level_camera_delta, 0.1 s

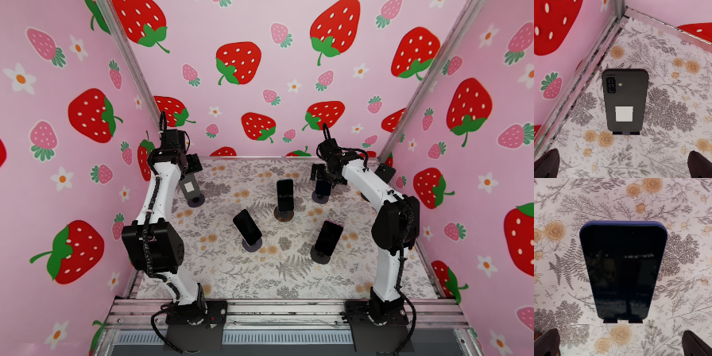R 259 718 589, 11 88 46, 98 -2 -20, 95. L -328 628 554, -30 79 54, 89 2 46, 95. Camera 888, 0 77 63, 100 0 0

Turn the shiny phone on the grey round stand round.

R500510514503498501501 L500500500500500500501
